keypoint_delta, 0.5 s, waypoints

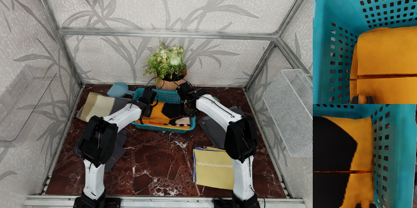R 191 789 561, 10 94 34, 99 -8 -8, 9. L -66 789 596, -12 76 63, 95 27 -15, 9. Camera 891, 2 78 62, 100 -2 0

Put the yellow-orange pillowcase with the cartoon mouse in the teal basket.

R487519511455492521512495518 L506523504528498509472484512
